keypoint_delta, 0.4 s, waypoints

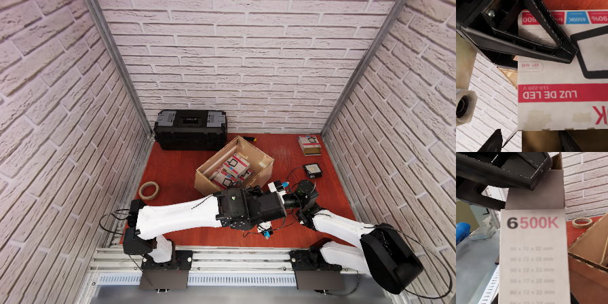R 120 672 282, -99 1 -13, -12 22 97, 37. L 96 594 289, 25 68 69, -82 53 -23, 51. Camera 893, 1 78 63, 100 -2 0

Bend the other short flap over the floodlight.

R500500500499502504501500496 L487503496507497502498501500
